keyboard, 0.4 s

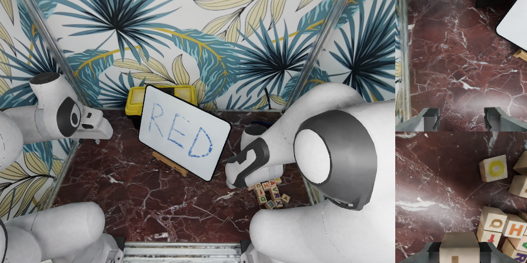R 226 792 356, 11 97 -22, 92 -2 38, 29. L -389 620 439, 0 100 0, 100 0 -2, 44. Camera 882, 1 79 62, 100 -2 0

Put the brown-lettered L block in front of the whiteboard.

R> a90 f3 s55 k13 q13 l7 x29 L> x1
